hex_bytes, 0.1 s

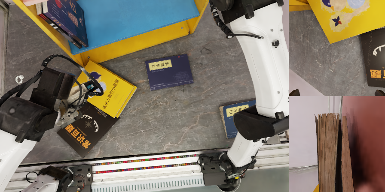R 30 314 416, -65 18 74, 8 98 -17, 21. L -255 578 95, -22 92 32, 48 39 -79, 86. Camera 756, 0 98 18, 100 0 0

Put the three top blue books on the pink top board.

7FF8017FB80880380AFFF80080080080080080012F
